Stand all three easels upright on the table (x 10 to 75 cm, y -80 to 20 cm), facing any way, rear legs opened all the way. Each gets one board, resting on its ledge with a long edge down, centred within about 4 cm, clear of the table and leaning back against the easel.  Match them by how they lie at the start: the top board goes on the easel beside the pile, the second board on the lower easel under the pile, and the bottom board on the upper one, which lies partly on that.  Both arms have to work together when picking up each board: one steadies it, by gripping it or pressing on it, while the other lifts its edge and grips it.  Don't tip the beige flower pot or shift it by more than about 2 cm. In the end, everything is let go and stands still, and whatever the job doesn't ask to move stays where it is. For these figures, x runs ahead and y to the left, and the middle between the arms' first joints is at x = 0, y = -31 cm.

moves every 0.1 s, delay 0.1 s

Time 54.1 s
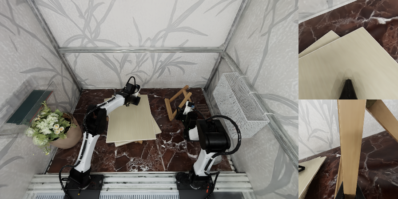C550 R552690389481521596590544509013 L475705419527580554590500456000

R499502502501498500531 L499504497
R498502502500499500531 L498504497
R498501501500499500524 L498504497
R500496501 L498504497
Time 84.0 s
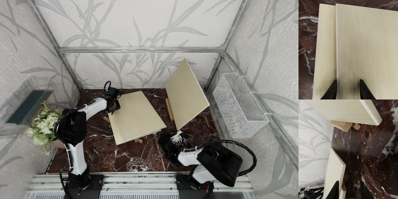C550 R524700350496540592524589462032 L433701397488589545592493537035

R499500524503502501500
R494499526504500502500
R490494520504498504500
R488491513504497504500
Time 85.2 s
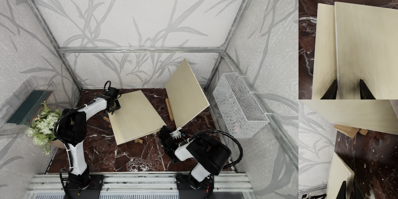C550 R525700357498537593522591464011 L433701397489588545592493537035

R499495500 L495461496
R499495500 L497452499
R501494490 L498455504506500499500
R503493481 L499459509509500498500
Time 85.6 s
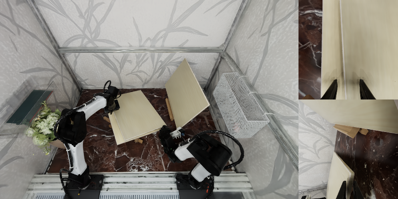C550 R525700357498538593522590463011 L432698393487592537593498538035

R506492472 L508455516511504498500
R509494467 L517447524513509498500
R511497468 L530450533515515499500
R512500469499502498490 L537461537516520499500
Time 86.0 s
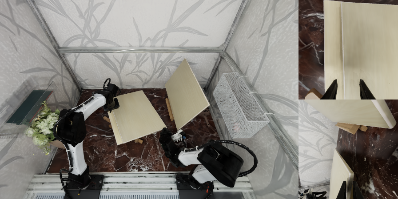C550 R525696350496536593520592465010 L434692394489592538594497535035

R512503476499502497490 L535477529512518500500
R511505485498502496504 L537488530512520500464
R510506492498502496500 L538488535514521500464
R508506495499502496500 L534481536515518499486
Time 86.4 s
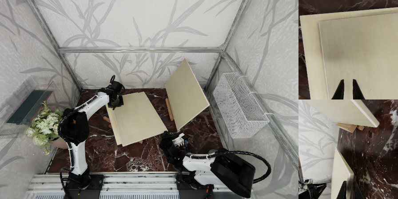C550 R525695344495536593519592465010 L443692398496591542598497517007

R508507495499502496500 L540478540517520498500
R507507495499502496490 L543478541518521497500
R508507495499502496504 L538478538518518497500
R508508496499501495500 L541481537518520497500
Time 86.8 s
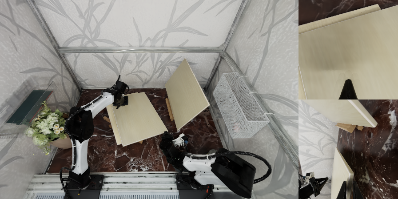C550 R526695344495536593518592465010 L452694403504589546600497498000

R507508497499501495500 L543481539518521497500
R507508497499501495500 L539478538518518497500
R507508497499501495527 L542480538518520497500
R507509497499501495527 L544482536519521497500
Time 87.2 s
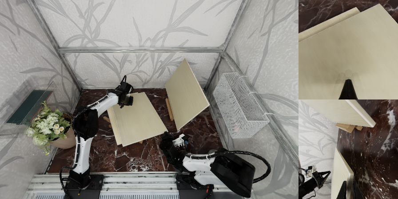C550 R526696344496537593518592465014 L462698408512587548598497481000

R506507498500501496517 L537479534518517496500
R505505498 L536482531517516496500
R505503498 L534483530517515496500
R505499491 L530487530517513495500
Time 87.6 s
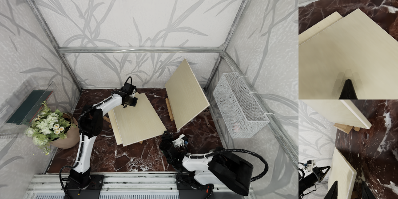C550 R526698343496538593521591464036 L470703412519585549594499465000

R505496484 L525492527516510495500
R506495480 L519492524515506495500
R510497480499503499500 L514494520513504495500
R503497478496500499500 L512497516511503496500
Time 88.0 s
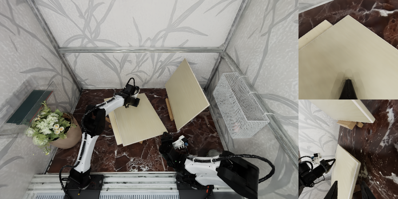C550 R524694340493535593520592467036 L474706415525582552591499458000

R496494477495497500500 L510500514509502497500
R493493483496497501500 L509501511507502498500
R491494488496496502500 L508500509506502498500
R491499491496495502500 L507500507505502498500
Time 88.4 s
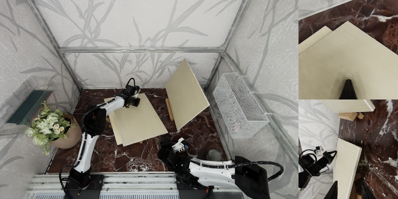C550 R521691333486537592520592466036 L475707418527578556590500457000

R488498492496494504500 L506500506504502499500
R488496495497494505500 L506500505504502499500
R487496496497494506500 L506499505503502499500
R487496496497494507500 L506499505503502499500
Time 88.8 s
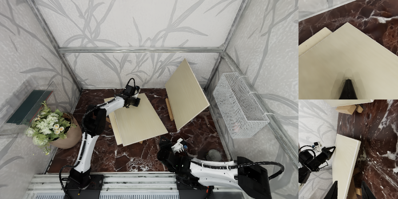C550 R519692331481540590520591464036 L475707418527578557590500457000

R486496496498493507500 L505499504503501499500
R486495496498493507500 L504499503
R487495497499494507500 L503499502
R489498498499493507500 L502499501
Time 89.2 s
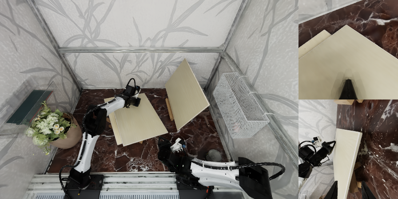C550 R515691330474541588518591463036 L476707419528576558590500456000

R491501499499492507500
R494502499500494505500
R497502499500496503500
R497500499500497502500
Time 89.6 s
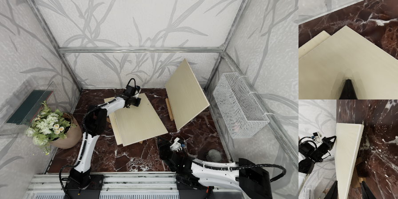C550 R513691330467540586515592463036 L477707419529576558590500456000

hold
R500502499
R500502499
hold
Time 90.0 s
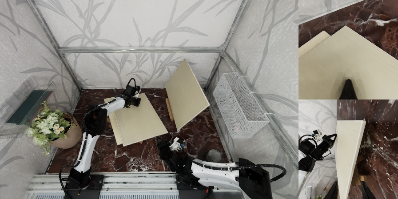C550 R512691330465539585515592464036 L477707419529576558590500456000

hold
hold
hold
R499503506498500500500 L499503499
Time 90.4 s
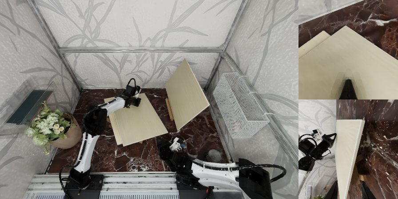C550 R512691330464539585514592464036 L477707419529576558590500456000

R497506511495499500500 L499506499
R495508515493498500500 L499506499
R490506515493496501500 L498506498
R484501516496496503500 L497506497
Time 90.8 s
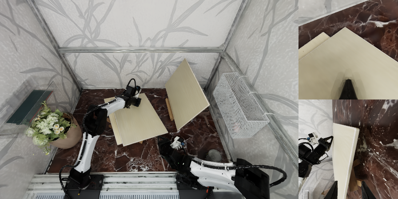C550 R514695333467545583516589458036 L477707420529575560590500456000

R480497517499496504500 L497506497
R479496518501496504500 L497506497
R479496520502497505500 L497506497
R480494521503498505500 L497506497
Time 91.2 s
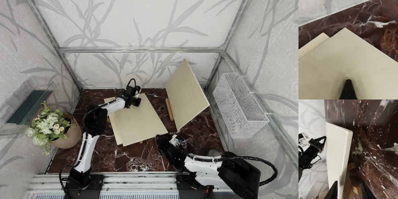C550 R512700338466550580518587454036 L478707420530574560590500456000

R480494522503498505500 L497505497
R484494515503498504500 L497505497
R488493509502498503500 L497505497
R491492505502498503500 L497505497
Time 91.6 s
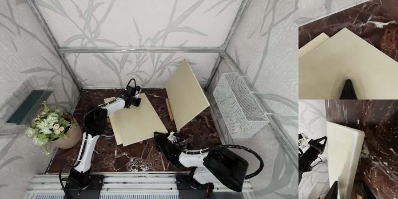C550 R509701343465548580516588455036 L478707420530574560590500456000

R492492504 L497505497
R494484506 L497504497
R495476507 L498504497
R498470508 L498504497
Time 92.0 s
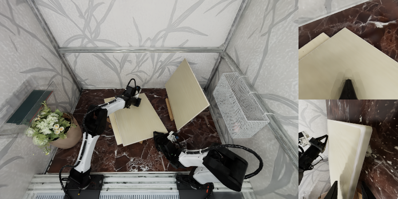C550 R508699343463547580515588456036 L478707420530574560590500456000

R500469506 L498504498
R500478505 L497505497
R498481505 L497505497
R495484511503501502500 L498506496
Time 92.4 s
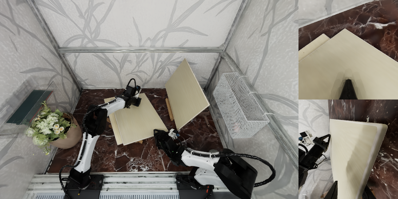C550 R508694344462549579517587454036 L478707420530574561590500456000

R492484518504502502500 L498505496
R491482519505502503500 L498505497
R491477518507502505500 L498504497
R491474514508502507495 L499504497
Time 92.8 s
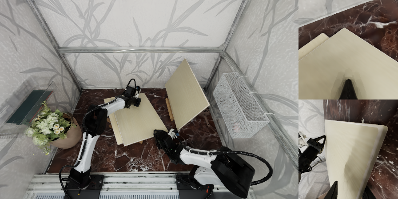C550 R509697344464554577521584450036 L477707420529574561590500456000

R491473513508502507495 L500504497
R491473514508502507500 L500503497
R491472514508502507500 L500504496
R491472514508502507468 L499503497
